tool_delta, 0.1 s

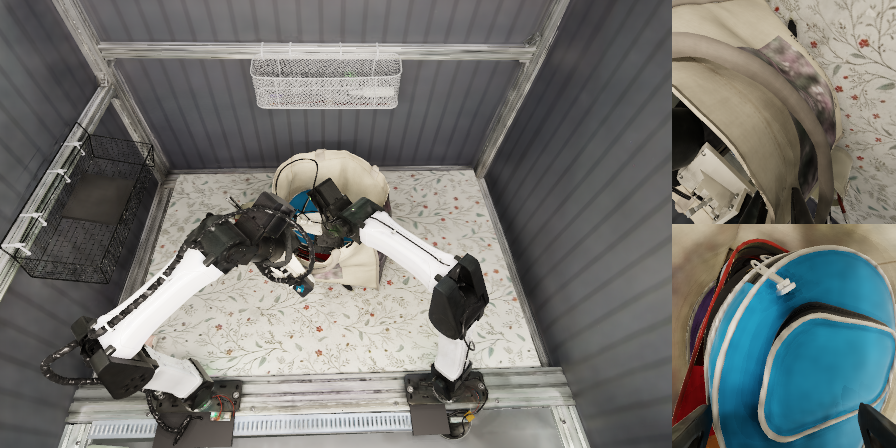R -27 776 528, -28 83 48, 9 -47 88, 93. L -94 686 405, 31 84 44, -72 51 -47, 14. Camera 970, 1 82 57, 100 -1 0

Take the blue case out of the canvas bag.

R493499505499497500501 L500500500500500500486
